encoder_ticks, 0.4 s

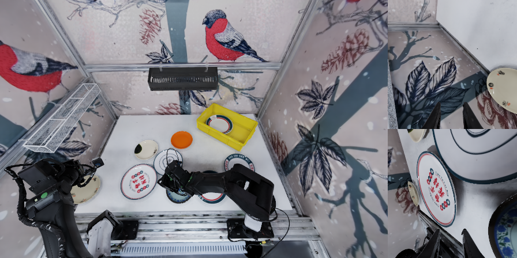R joints 61 104 51 12 -11 80, 192 114 72, 17 74 -64, -16 -62 -76, 30. L joints 44 41 44 -38 16 101, 218 446 242, 75 35 -57, -52 -23 -82, 28. Camera -52 -56 795, 64 0 -77, -1 -100 -1
2745,3232,2628,2182,1924,2961,30,2548,2514,2548,1613,2233,3197,28

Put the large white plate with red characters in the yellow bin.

2773,3259,2632,2228,1974,2992,30,2548,2514,2548,1613,2233,3197,28
